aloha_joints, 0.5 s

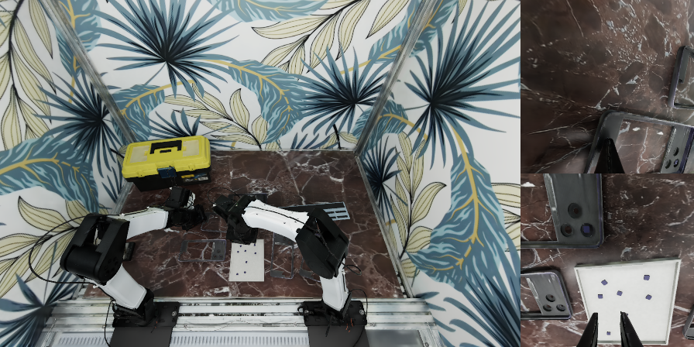R joints 54 110 83 -58 1 61, 223 1 67, 4 6 -100, -13 -99 -7, 19. L joints -15 96 45 -9 15 -38, 340 166 19, 38 -38 -85, 22 -85 48, 0. Camera -110 -61 878, 62 -1 -78, -1 -100 0
[-0.266, 1.682, 0.779, -0.150, 0.257, -0.663, 0.00, 0.936, 1.927, 1.454, -1.015, 0.021, 1.065, 0.21]

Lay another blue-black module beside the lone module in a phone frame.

[-0.264, 1.688, 0.781, -0.169, 0.257, -0.660, 0.00, 1.048, 1.865, 1.231, -0.901, 0.024, 1.310, 0.23]
